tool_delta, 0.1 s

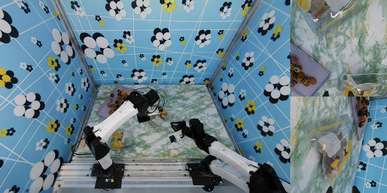R 186 760 367, -63 48 61, -28 -87 40, 23. L -16 647 368, 2 97 26, 22 25 -94, 23. Camera 886, 0 77 63, 100 1 0

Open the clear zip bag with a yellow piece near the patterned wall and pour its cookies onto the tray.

R498533481479496472499 L525493542496488549501
